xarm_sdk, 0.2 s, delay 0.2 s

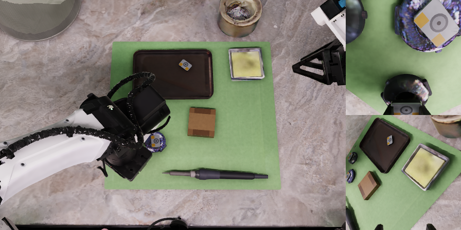R 350 -239 124, 17 76 -62, 60 -58 -54, 39. L 180 107 32, -1 1 -100, -61 -79 0, 25. Camera 0 5 859, 32 1 -95, 0 -100 -1
right.set_servo_cartesian([349.9, -238.9, 124.4, -138.8, -34.2, 19.9])
right.set_gripper_position(354)
left.set_servo_cartesian([179.8, 107.3, 32.2, -179.8, 0.6, -37.6])
left.set_gripper_position(226)

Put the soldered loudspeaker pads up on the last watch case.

right.set_gripper_position(365)
left.set_servo_cartesian([179.9, 106.7, 32.7, -179.9, 0.5, -37.7])
left.set_gripper_position(382)
